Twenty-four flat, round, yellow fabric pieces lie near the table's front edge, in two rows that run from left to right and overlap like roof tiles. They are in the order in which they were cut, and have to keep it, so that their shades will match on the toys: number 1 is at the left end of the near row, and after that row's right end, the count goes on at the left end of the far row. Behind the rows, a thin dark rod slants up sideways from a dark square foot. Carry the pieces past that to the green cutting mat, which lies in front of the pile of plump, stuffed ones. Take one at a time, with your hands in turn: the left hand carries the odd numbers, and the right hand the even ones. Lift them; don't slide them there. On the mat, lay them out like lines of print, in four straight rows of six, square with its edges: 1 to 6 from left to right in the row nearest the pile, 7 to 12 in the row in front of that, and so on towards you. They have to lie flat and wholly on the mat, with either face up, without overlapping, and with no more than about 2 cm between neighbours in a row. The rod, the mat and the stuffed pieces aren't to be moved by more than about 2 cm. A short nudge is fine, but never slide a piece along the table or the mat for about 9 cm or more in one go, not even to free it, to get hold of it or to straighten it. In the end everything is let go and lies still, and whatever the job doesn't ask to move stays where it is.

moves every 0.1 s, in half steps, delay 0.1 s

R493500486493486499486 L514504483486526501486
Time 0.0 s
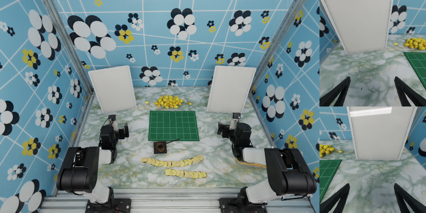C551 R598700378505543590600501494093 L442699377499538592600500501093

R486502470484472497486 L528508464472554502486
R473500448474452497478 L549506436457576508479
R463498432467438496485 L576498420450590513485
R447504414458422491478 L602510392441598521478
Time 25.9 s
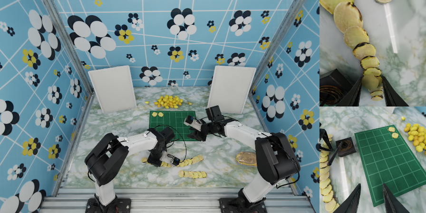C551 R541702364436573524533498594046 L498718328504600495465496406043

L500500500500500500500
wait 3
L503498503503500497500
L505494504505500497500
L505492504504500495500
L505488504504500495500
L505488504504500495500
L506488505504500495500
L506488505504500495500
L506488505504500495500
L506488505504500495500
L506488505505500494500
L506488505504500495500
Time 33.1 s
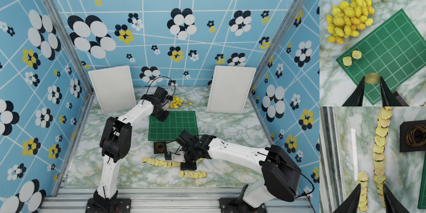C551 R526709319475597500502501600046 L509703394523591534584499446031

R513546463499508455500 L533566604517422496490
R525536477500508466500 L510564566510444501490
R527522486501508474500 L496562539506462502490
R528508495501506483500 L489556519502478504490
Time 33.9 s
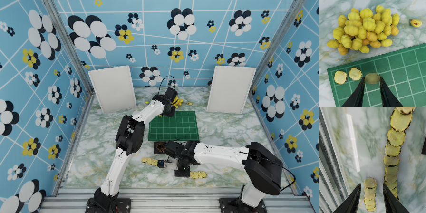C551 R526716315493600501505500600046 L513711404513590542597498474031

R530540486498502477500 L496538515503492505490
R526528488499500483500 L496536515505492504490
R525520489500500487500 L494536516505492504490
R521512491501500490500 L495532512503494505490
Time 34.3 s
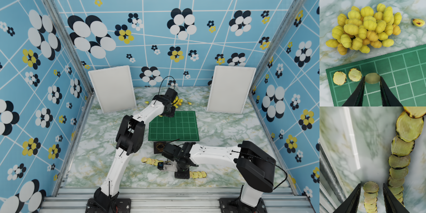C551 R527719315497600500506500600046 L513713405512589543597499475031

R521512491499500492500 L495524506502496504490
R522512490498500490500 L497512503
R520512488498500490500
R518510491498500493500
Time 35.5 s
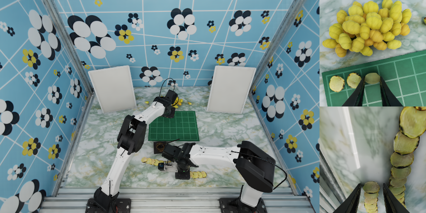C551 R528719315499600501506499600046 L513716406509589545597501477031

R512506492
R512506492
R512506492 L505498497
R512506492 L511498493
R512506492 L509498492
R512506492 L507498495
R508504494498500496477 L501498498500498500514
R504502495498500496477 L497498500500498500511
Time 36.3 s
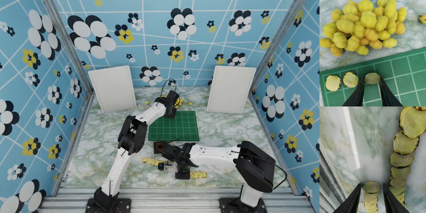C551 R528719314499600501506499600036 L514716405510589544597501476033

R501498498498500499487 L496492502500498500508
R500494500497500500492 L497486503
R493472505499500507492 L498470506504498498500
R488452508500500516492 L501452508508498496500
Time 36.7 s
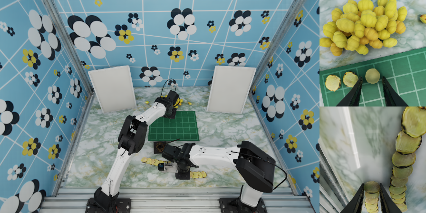C551 R528719314499600501506500600032 L514716405510589544597501476042

R496426523501504527490 L493426489508506496500
R503400537502510538490 L485404469507514498500
R531402565505516546490 L471376429504528498508
R554422579506520549490 L468354402503538497508
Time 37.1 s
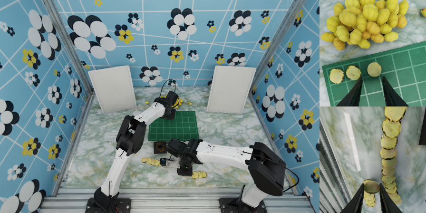C551 R532707321484599503516499599032 L510709397511590541596502471047

R572450598506522549490 L465358371500550497500
R569464613509522552490 L466370354497556497500
R547478637514520551490 L473402333493562502500
R527488651520518548490 L486424321490566505500
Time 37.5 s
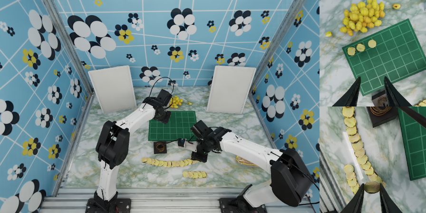C551 R547705337469595508535503594032 L504692378519591538588501453049

R496490666522514539490 L514456310489570507500
R473490678521514531490 L532478307489572507500
R440474698525520529490 L554504312485578511500
R425468704526528528490 L566520323483582517500
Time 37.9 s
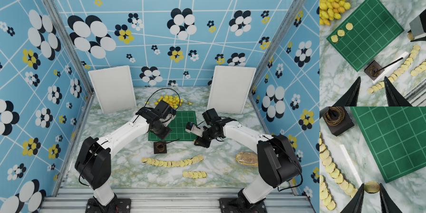C551 R549709361460590516546504589032 L508688348525594524566501425049

R410472696523536525490 L583546345482586524500
R403480690520542522490 L590568359483588530500
R400486675519546518490 L595596384486586535500
R401490660518546515490 L600604404490582533500
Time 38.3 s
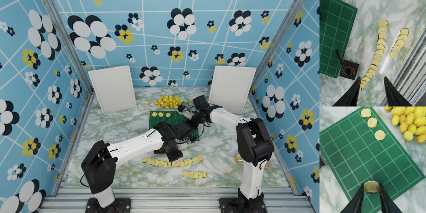C551 R535710389458586530561502580032 L524699324517598505527500404049

R423494631517536514490 L582590431495570527500
R444496610515526513490 L563576451500558521500
R472504571511516509490 L531538479502536513500
R488508545509510505490 L514510496500520506500
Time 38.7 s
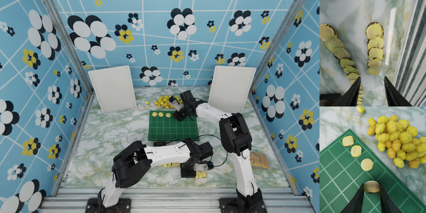C551 R525715403460583538571502570032 L536715312503600498494499400049

R495506527507506504490 L505490507502510501500
R495500525507504504490 L505486510501506498500
R492496525507502504490 L496506505500504506500
R492492525509500505490 L490522502501504508500
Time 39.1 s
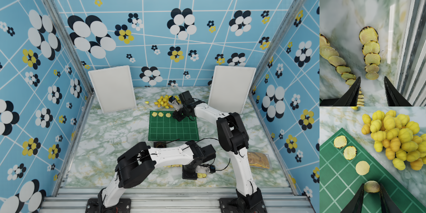C551 R525717404462584538573502569032 L537715313504600499492500400049

R491488524509500505490 L489530501499502510500
R491484524510500506490 L488532498499502510500
R491484524510500506490 L488522498498502509500
R491484524510500506490 L491514498499502507500
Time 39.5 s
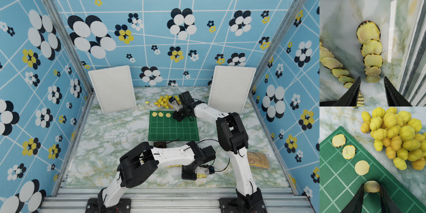C551 R525717404462584538573502569032 L536718313500600500491500400049

R492486522509500505490 L491508498
R493488518507500504490 L494506498
R497490513 L494506498
R499492507 L496506499
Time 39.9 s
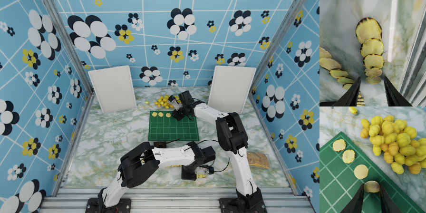C551 R524716406460582541573501569032 L535719314499600500491500400049

R500496503 L496506499
L496504499
L496504499
L496504499
L497504497
R504500501 L497504497
R510500503 L496504499
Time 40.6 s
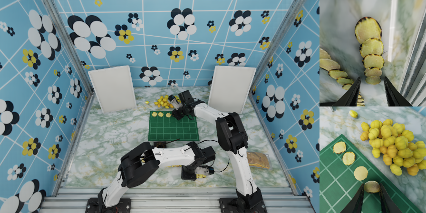C551 R524715407460581542573501569032 L535719314499600500491500400049

R509500502 L496504499
R507502501 L496502499
R506502500498500499514 L497500497499500502474
R504502501498500499510 L496498499499500502474
R503496500500498500507 L498496499498500499486
R503492500 L500494500498500499493
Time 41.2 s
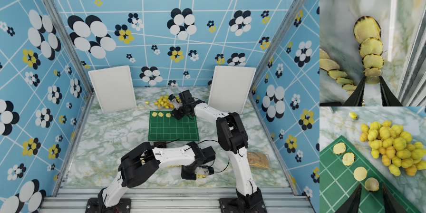C551 R524714407459581542573500569042 L535719313499600500490500400031

R503478500500498503500 L504478501500500494493
R502462501503500505500 L509460502499500489493
R515456482502498504500 L496430515500490482490
R529450462500496500500 L482400527499480473490
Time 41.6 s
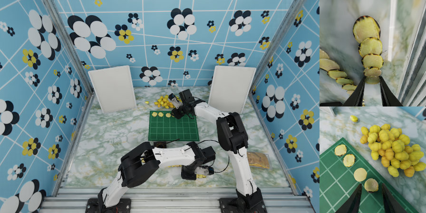C551 R524714408458581542572501569042 L535719313498600499490499400031

R549446429498488499509 L459366549500466463490
R562440411500482497509 L446346564503456456490
R574446387500474497505 L433348579506446453490
R579456376500468497500 L428360586506442453490
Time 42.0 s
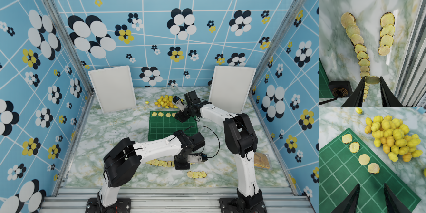C551 R533709396458583538568502573050 L525701324514599502509501400031

R577470359497464495500 L433386598507440454490
R572476349497462495500 L444404610510440454490
R560482339496460492500 L465430628513442456490
R552488330496460492500 L487444646518442457490
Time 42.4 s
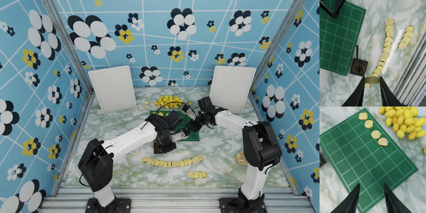C551 R546706375456585529557501582050 L511689342526596512541500409031

R534492327493460489500 L515462665524442460490
R522496325490462487500 L538474681527442462490
R503500329488462480500 L566492689530438465490
R487506329487462476500 L576500692533434467490
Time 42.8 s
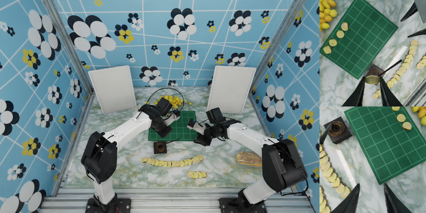C551 R550704351456587520541500591050 L511693365530592525565499424031

R476518336484464466500 L589506685537430468490
R478528346482470456500 L595508682541426470490
R480538363483476449500 L596510665543426471490
R487544376485482446500 L599510646544430472490
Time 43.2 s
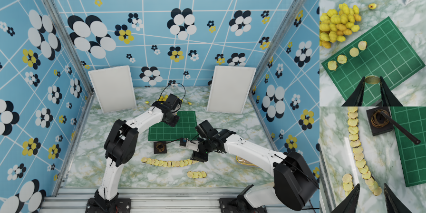C551 R540706328466594506518500598050 L523705390523587543585503448031

R499552405490490447500 L584506621542438475490
R507556430493494450500 L568500602541442477490
R519538461497502463500 L539488572530458480490
R524518481499506476500 L520480548523470482490
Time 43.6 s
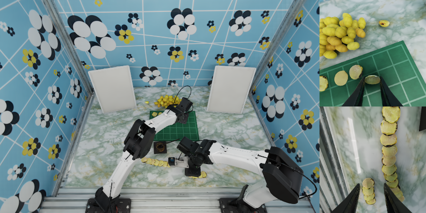C551 R535714315488599499507502600050 L534715402514580558595505470031

R524500494502508486500 L508482531514482486490
R521496497501506490500 L508486522510488488490
R528512492500504484500 L508486522510490488490
R533528486497502479500 L509486521511492491490
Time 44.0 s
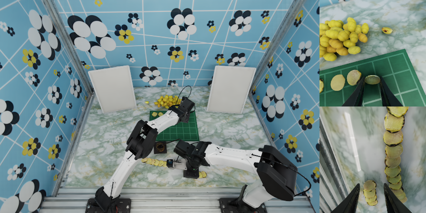C551 R536715315491600501510500599050 L534716403513579560597504474031

R534536482498502477500 L510486519511492491490
R532536480497500479500 L509486518511494491490
R528524482497500485500 L509486518511494491490
R524516487498500487500 L509486518509494492490
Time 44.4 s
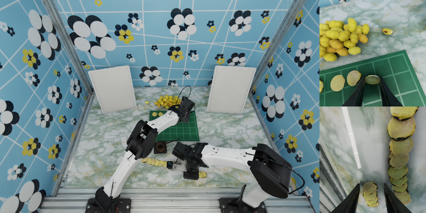C551 R538719315497600501511500599050 L535715404513578561597503475031

R522512487498500490500 L507486514506494492490
R522510487496500492500 L505488510505496494490
R520508486498500493500 L504488508504498495490
R520508486498500493500 L503488505
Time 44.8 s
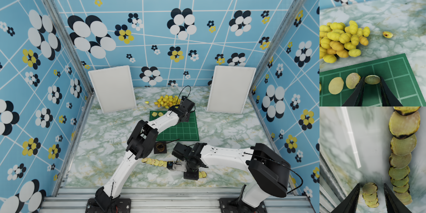C551 R538719315498600501511499599050 L535715405514576563597501477031

R519506487498500493500 L503490503
R517506489497500495500 L502490501
R516506490497500495500 L502490501
R515506489497498495500 L502490501
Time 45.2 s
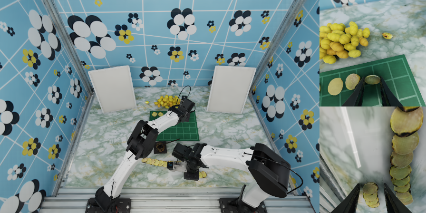C551 R538719314499600501511499599050 L536715406514576563597501477031

R516506490497498495500 L502492501
R515506489497498495500 L502492501
R515506489497500495500 L502492501
R516506490497500495500 L502492501
R516506490497498495500 L502492501
R515506489497498495500 L502492501
R515506489497498495500 L502492501
R516506490497498495500 L502492501
R516506490497498495500 L502494501
R516506490497498495500 L500496500
R515506489497498495500
R515506489497500495500
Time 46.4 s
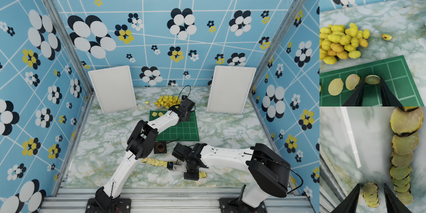C551 R538719314499600501511499599050 L536715406514576564597501477031

R513504490497500495473 L501498498500500500514
R509502492498498496473 L501498498500500500511
R507498495497498497485 L500492500501500498508
R504494495498500499492 L499486502
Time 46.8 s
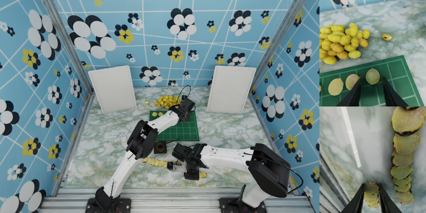C551 R539719314499600501511499599031 L536715406514576564597501477042

R497476500499500507492 L500470503506500500500
R490456505500500516492 L505452504507500498500
R498436514501500524490 L492426485503510500500
R501422524501502533490 L477402468497518500500
